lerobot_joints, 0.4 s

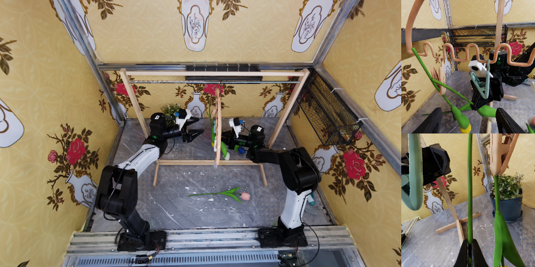R joints 15 112 59 55 -60 19, 419 -44 215, 27 96 0, 92 -26 -29, 4. L joints -15 96 66 28 58 5, 401 54 314, 30 -96 -2, -95 -29 -6, 65. Camera -129 62 894, 64 -2 -77, -2 -100 1
{"right_j1.pos": 15.0, "right_j2.pos": 112.0, "right_j3.pos": 58.7, "right_j4.pos": 54.8, "right_j5.pos": -60.0, "right_j6.pos": 19.0, "right_grip.pos": 4, "left_j1.pos": -14.6, "left_j2.pos": 95.7, "left_j3.pos": 65.5, "left_j4.pos": 28.2, "left_j5.pos": 58.1, "left_j6.pos": 4.9, "left_grip.pos": 71}

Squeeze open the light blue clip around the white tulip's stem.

{"right_j1.pos": 14.1, "right_j2.pos": 118.4, "right_j3.pos": 60.6, "right_j4.pos": 72.0, "right_j5.pos": -69.2, "right_j6.pos": 14.2, "right_grip.pos": 0, "left_j1.pos": -14.6, "left_j2.pos": 95.7, "left_j3.pos": 65.5, "left_j4.pos": 28.2, "left_j5.pos": 58.1, "left_j6.pos": 4.9, "left_grip.pos": 72}
